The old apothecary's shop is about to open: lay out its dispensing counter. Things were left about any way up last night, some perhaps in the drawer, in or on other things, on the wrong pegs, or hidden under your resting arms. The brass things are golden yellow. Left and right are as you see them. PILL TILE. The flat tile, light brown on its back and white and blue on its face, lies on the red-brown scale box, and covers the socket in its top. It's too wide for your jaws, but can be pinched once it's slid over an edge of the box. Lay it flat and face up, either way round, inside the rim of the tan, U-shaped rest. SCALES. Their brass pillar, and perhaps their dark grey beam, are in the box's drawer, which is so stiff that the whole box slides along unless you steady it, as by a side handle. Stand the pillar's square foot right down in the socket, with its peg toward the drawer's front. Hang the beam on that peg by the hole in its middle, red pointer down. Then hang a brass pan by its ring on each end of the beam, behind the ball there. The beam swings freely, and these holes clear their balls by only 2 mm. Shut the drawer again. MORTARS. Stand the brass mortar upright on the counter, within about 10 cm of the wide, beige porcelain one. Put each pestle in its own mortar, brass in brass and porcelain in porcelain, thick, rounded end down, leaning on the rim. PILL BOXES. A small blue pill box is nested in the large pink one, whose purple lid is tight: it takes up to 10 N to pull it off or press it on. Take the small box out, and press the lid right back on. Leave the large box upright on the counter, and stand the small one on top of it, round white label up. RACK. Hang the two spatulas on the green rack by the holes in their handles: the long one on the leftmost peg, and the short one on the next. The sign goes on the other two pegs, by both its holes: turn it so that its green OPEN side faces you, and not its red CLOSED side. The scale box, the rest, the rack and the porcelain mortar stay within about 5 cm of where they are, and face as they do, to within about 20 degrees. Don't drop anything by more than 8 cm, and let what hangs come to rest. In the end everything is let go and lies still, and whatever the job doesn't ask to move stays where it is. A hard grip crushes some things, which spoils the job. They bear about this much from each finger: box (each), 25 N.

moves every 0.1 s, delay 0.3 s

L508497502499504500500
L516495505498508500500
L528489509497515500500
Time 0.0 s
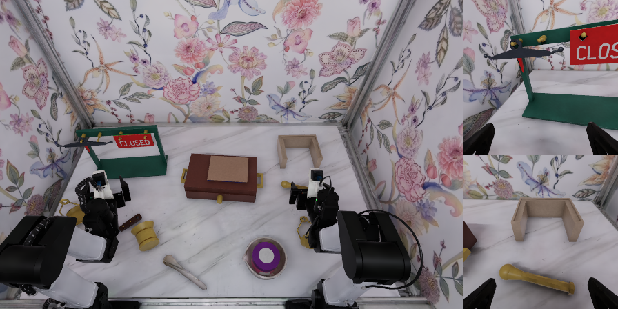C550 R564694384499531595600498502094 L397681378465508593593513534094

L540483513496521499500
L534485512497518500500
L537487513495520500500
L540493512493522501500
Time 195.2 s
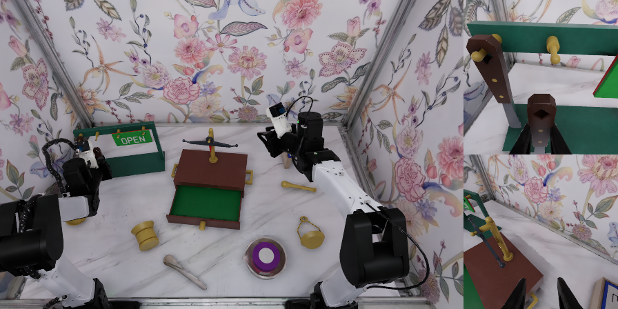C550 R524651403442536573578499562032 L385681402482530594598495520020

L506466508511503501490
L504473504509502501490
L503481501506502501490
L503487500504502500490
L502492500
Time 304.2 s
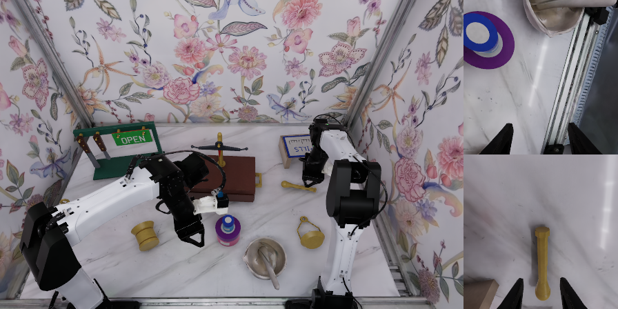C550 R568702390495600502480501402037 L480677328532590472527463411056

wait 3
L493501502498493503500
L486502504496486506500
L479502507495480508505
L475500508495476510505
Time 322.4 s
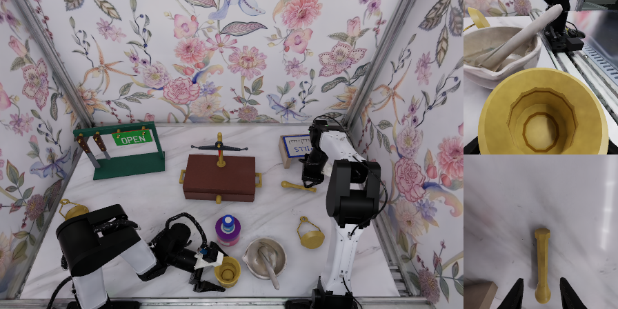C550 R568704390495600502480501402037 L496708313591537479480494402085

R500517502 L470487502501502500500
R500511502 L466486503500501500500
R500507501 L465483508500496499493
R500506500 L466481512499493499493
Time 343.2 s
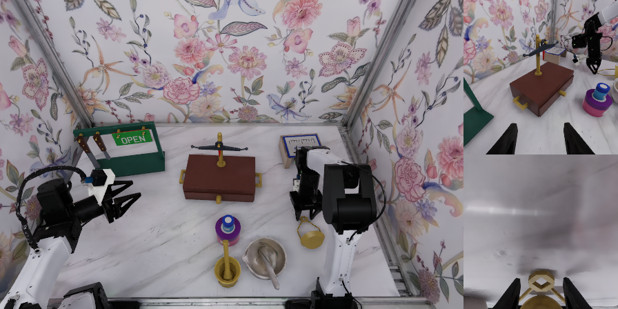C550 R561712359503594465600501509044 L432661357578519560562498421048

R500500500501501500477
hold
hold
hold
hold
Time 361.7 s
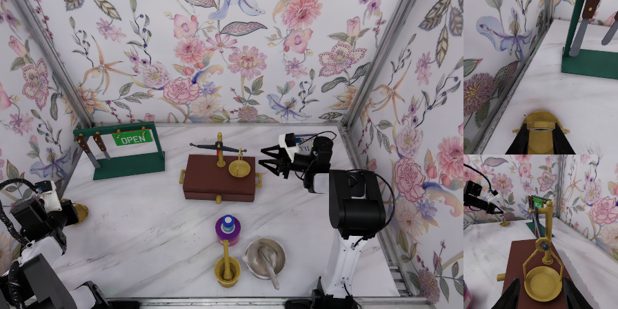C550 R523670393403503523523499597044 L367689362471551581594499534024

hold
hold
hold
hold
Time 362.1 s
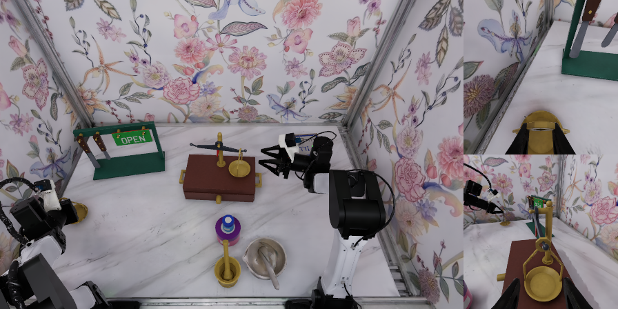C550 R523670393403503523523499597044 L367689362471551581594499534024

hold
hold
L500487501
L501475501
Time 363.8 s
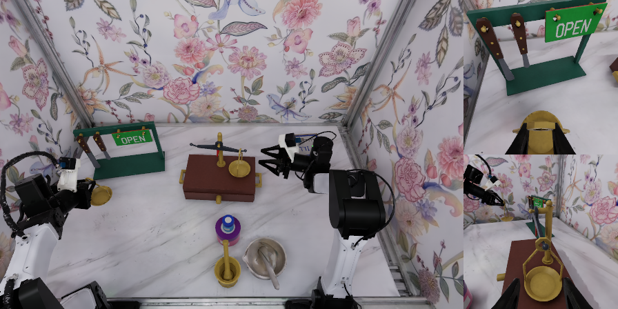C550 R523670393403503523523499597044 L393672371512551585599499486024

L552494508499529499490
L551494508499529499490
L550495508499529499490
L536498503499522499490
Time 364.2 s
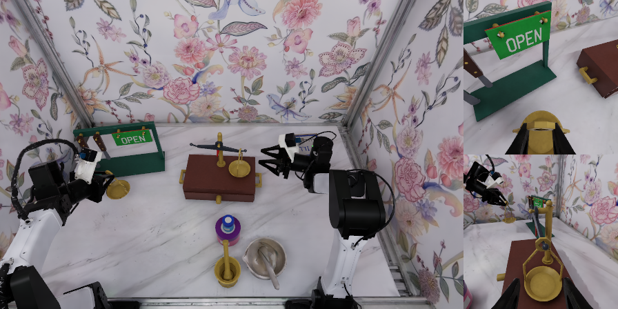C550 R523670393403503523523499597044 L406670376532551579593500463024

L536498502499522499490
L539498503499523499490
L534498503499520498490
L537498503499521498490
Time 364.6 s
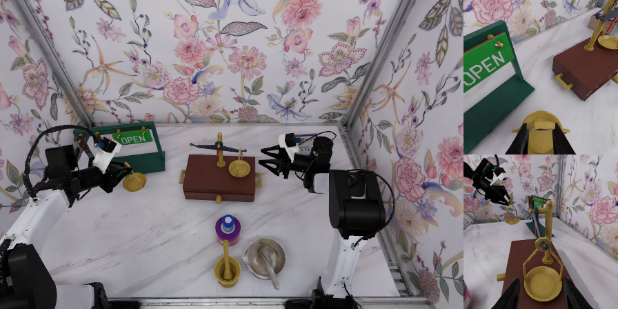C550 R523670393403503523523499597044 L420667381552552568579500439024

L539498504498522498490
L533498503498519498490
L536498504498521498490
L536498504497522498490
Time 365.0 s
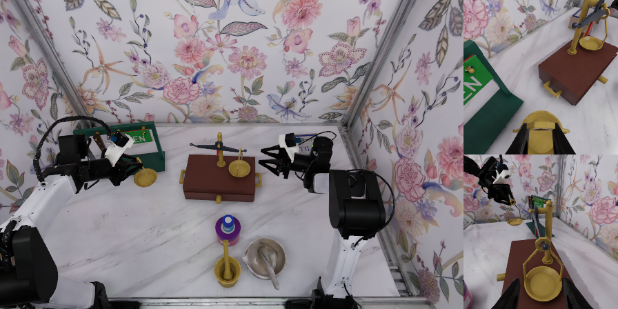C550 R523670393403503523523499597044 L429666385563552557567501425024

L531499504497520497490
L536500503497522497490
L537500502495523497490
L533499502496520497490
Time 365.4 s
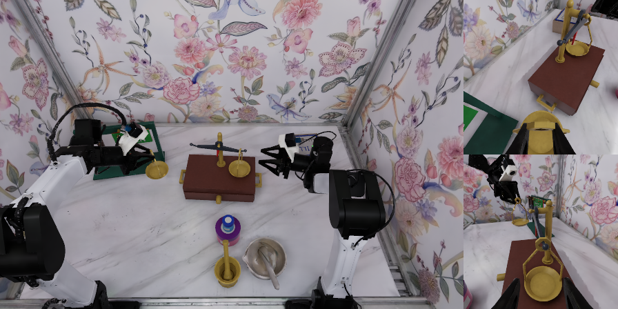C550 R523670393403503523523499597044 L438663390571553547554502416024

L534500500495520497490
L531502496494519497490
L528501497494518497490
L527505493493515497490
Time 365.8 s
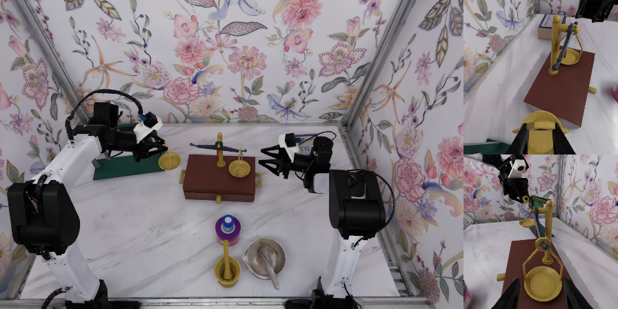C550 R523670393403503523523499597044 L449661398578553532536504407024

L523508488492511497490
L521508487492508496490
L519508488493506496490
L516507490494505496490
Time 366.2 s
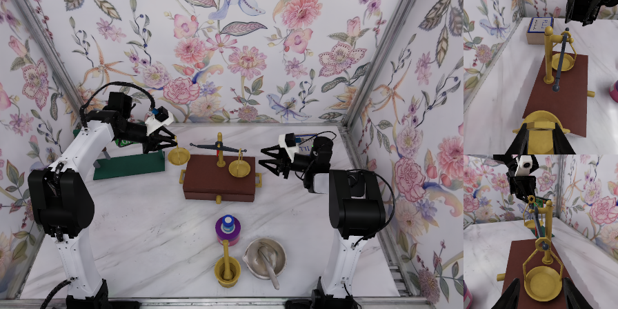C550 R523670393403503523523499597044 L456661402582554522522505403025

L515507492494504496490
L514506493495503496490
L513506495495502496490
L512506495496502496490
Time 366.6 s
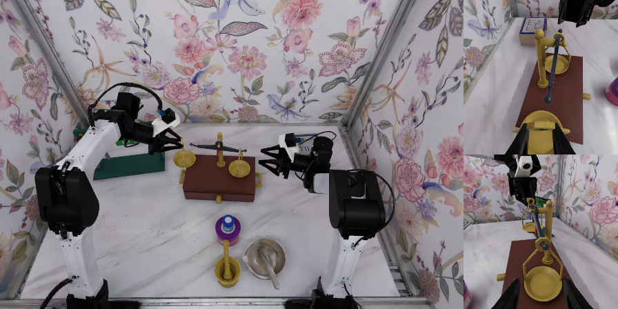C550 R523670393403503523523499597044 L461662400582554517518503402025

L512508494495502496490
L509509493495502497490
L507510492494502497490
L505510492494502498490
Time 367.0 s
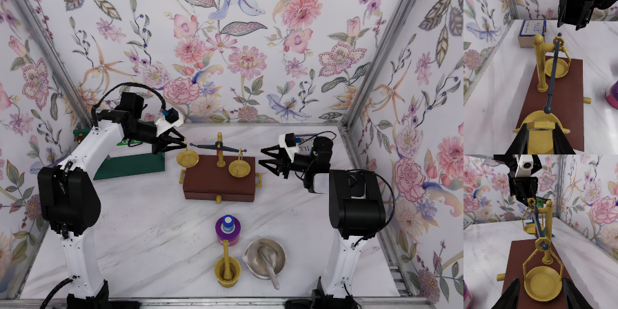C550 R523670393403503523523499597044 L463662401583554517518504402025

L504511492493502498490
L504511491493502498490
L504511491494502498490
L504510491494502498490
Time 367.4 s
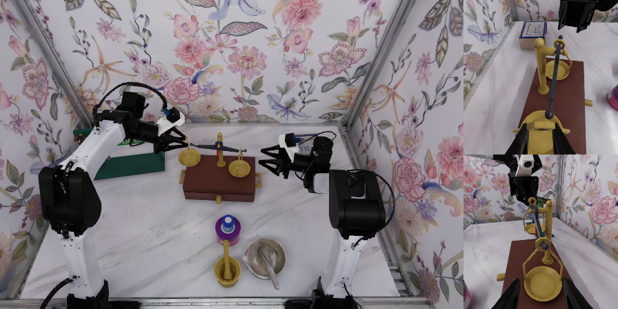C550 R523670393403503523523499597044 L464661401583553518518504402025

L504507493495502498490
L503502496497502498490
L501500497
L500499498
L500498499
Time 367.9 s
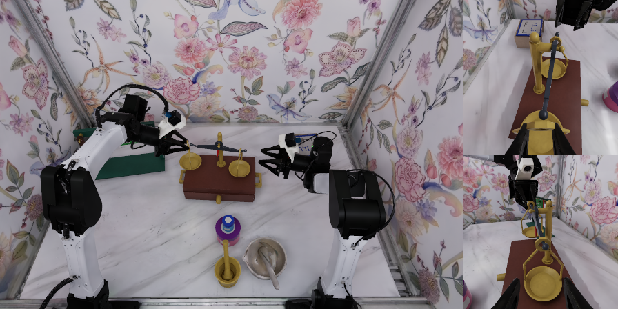C550 R523670393403503523523499597044 L465664400584553515517501401025

L500498500
L499498501
L499498501
L499498501
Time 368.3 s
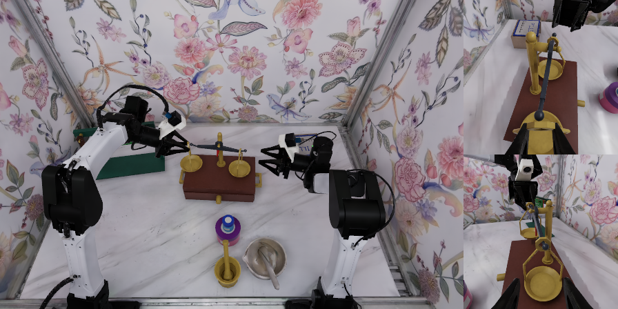C550 R523670393403503523523499597044 L465664399584552512516498401025

L500498501
L500498502
L499498502
L500497502
L500497501
L501498501
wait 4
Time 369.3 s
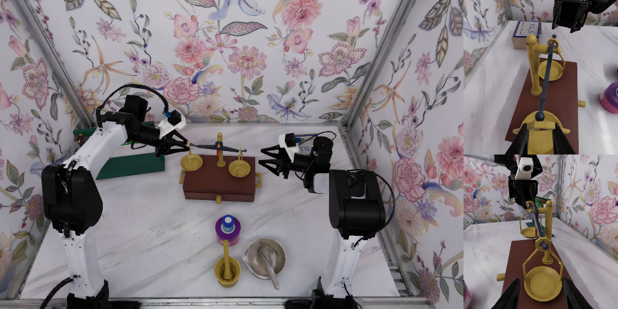C550 R523670393403503523523499597044 L466663399585552513516499401025

hold
L500502500
L500503500
L500503500
L500503500
L500503500
L500503500
L500503500
L500503500
L500502500
L500503500
L500502500
L500502500
L500502500
L500502500
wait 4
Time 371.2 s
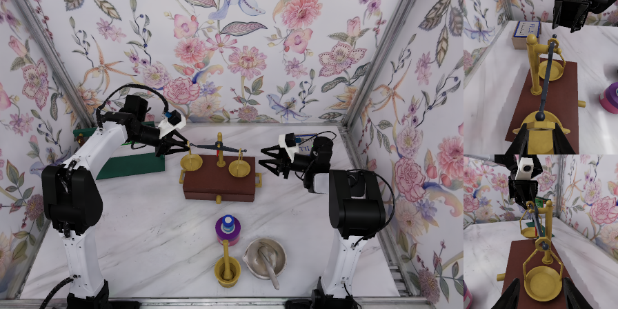C550 R523670393403503523523499597044 L466664399585552513516498401025

L501501500
L502501500
L503501500
L504500501
L504500502
L504500502
L504500502
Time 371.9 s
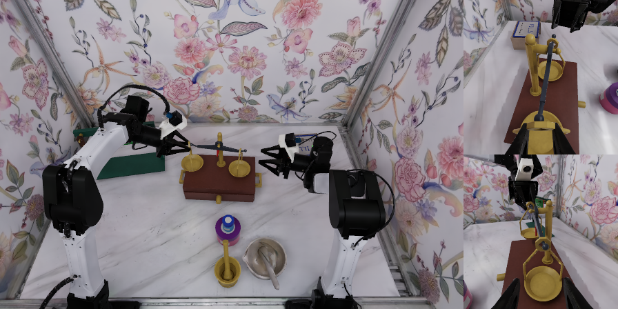C550 R523670393403503523523499597044 L466664399585552512515499401025

L504500502
L504500503
L504501503
L504503503
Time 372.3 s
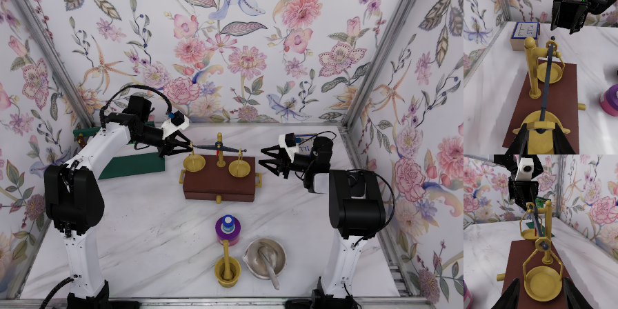C550 R523670393403503523523499597044 L468664399585551512515498401025

L505504502
L505505502
L505505502
L502502503
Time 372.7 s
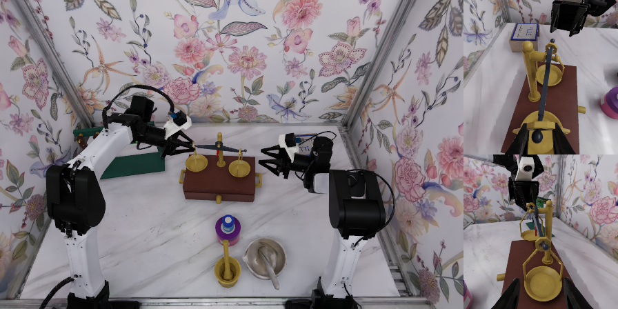C550 R523670393403503523523499597044 L470664399585551512514498401025

L500500504
L498499504
L498499503
L498499503
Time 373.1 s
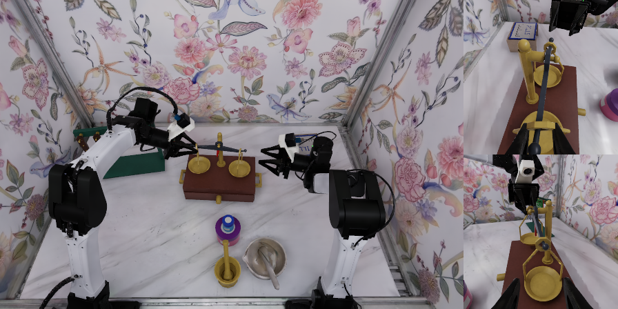C550 R523670393403503523523499597044 L472666399585551511514497401024

L498499503
L498499502
L498499502
L499498501
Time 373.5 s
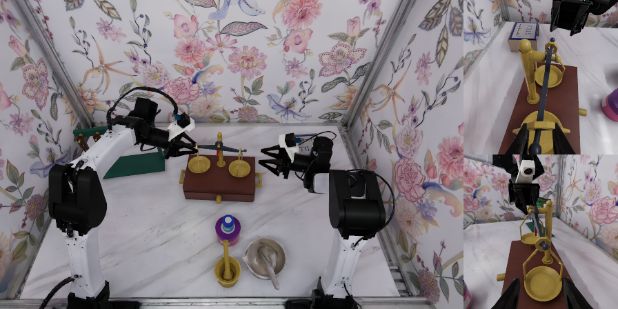C550 R523670393403503523523499597044 L472666399585551512515498401024

L499498501
L499498500
L499498500
L500498500
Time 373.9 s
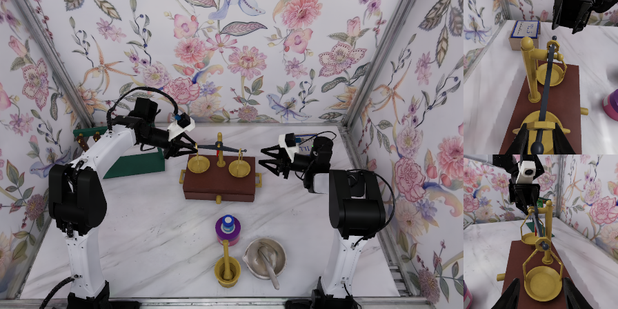C550 R523670393403503523523499597044 L472666399584552512516498401024

L500498500
L500498500
L500498500
L499500500
L499502499
L500505499
L501507499
L502506499
L501503500
hold
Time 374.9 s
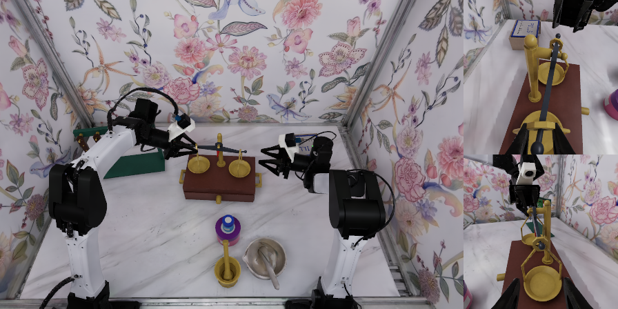C550 R523670393403503523523499597044 L472668400584552513516498401024

hold
hold
L500501498499500499521
L500501498499500499521
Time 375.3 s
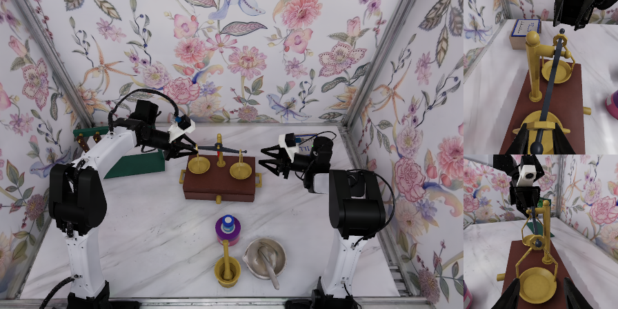C550 R523670393403503523523499597044 L472668400584552513516499401024

L500500498500500500518
L500498499
L500497499
L500497499
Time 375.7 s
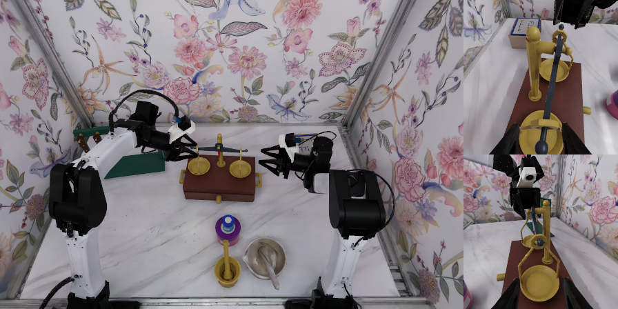C550 R523670393403503523523499597044 L472670400584552513516498401044

L500497499
L500497499
L500497499
L500497499
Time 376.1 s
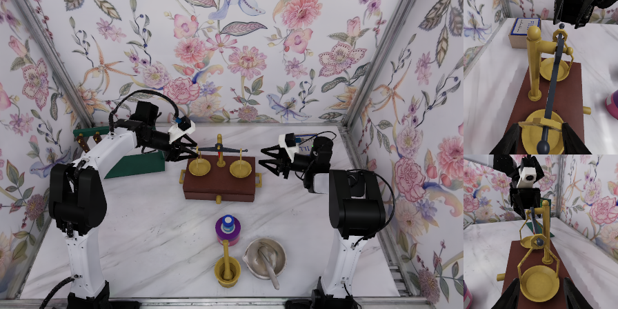C550 R523670393403503523523499597045 L472670400584552513516498401044

L500497500
L500497500
hold
hold
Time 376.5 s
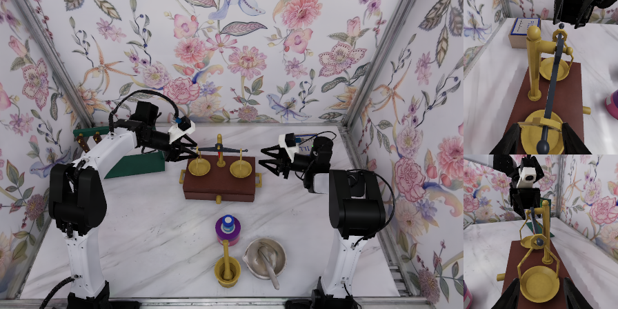C550 R523670393403503523523499597045 L472670400584552513516498401044

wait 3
L492494499
L483489497
L475484495
L469479494
L470478482
L475481468499502498500
